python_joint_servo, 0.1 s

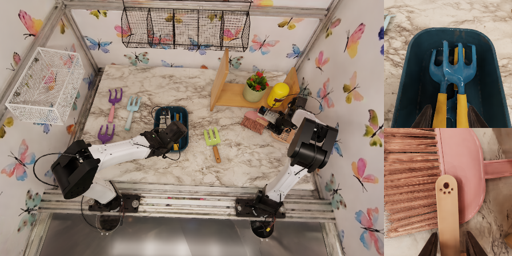R joints -21 110 69 -32 -18 -78, 392 -396 25, 37 20 -91, 82 -54 21, 33. L joints -50 86 50 -20 -35 -45, 298 94 108, 73 2 -68, 6 -100 4, 43. Camera -126 -6 914, 48 0 -88, 3 -100 2
right.servo_j([-0.371, 1.919, 1.205, -0.559, -0.322, -1.363])
right.gripper.move(0.033)
left.servo_j([-0.877, 1.502, 0.870, -0.345, -0.613, -0.779])
left.gripper.move(0.043)

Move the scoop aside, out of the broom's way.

right.gripper.move(0.027)
left.servo_j([-0.980, 1.634, 1.069, -0.614, -0.655, -0.993])
left.gripper.move(0.044)
